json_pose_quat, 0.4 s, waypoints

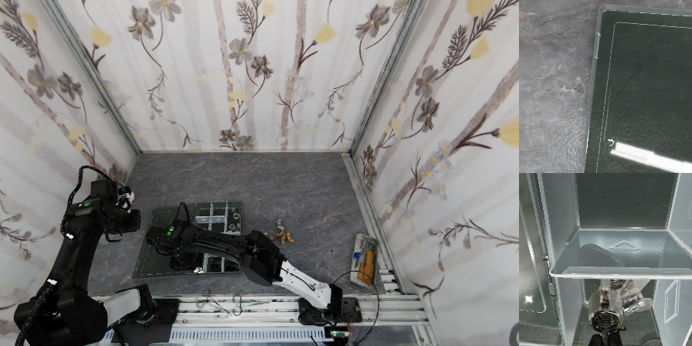R 127 165 63, -5 4 -100, 3 -100 -4, 4. L 238 365 162, 32 5 -95, 16 -99 0, 20. Camera -130 -74 887, 64 0 -77, -1 -100 0
{"right": {"position": [0.127, 0.165, 0.063], "rotation": [0.020, -0.999, -0.014, 0.026], "gripper": 0.004}, "left": {"position": [0.238, 0.365, 0.162], "rotation": [0.013, -0.983, -0.079, -0.164], "gripper": 0.020}}

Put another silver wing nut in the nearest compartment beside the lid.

{"right": {"position": [0.125, 0.168, 0.051], "rotation": [0.015, -0.999, -0.009, 0.027], "gripper": 0.000}}
